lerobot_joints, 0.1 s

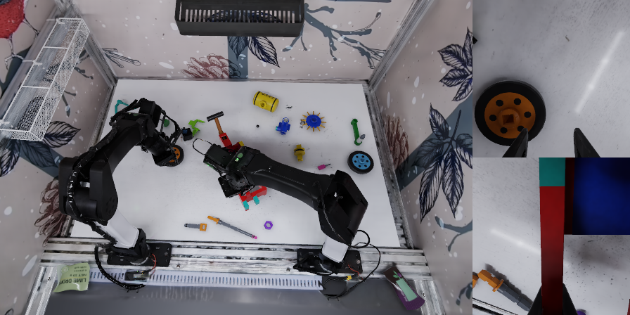R joints 59 104 83 -61 7 31, 207 -1 95, 16 7 -98, 46 -89 1, 12. L joints -6 98 70 -57 17 56, 313 225 78, 5 -27 -96, -89 -45 8, 42. Camera -100 -22 908, 45 3 -89, 4 -100 -1
{"right_j1.pos": 58.9, "right_j2.pos": 104.4, "right_j3.pos": 82.5, "right_j4.pos": -61.0, "right_j5.pos": 6.6, "right_j6.pos": 30.5, "right_grip.pos": 13, "left_j1.pos": -5.7, "left_j2.pos": 97.9, "left_j3.pos": 70.3, "left_j4.pos": -57.4, "left_j5.pos": 16.9, "left_j6.pos": 56.5, "left_grip.pos": 44}

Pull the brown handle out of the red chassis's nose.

{"right_j1.pos": 56.3, "right_j2.pos": 99.4, "right_j3.pos": 89.3, "right_j4.pos": -71.2, "right_j5.pos": 5.7, "right_j6.pos": 17.8, "right_grip.pos": 0, "left_j1.pos": -3.9, "left_j2.pos": 92.4, "left_j3.pos": 63.5, "left_j4.pos": -51.8, "left_j5.pos": 27.1, "left_j6.pos": 60.9, "left_grip.pos": 43}
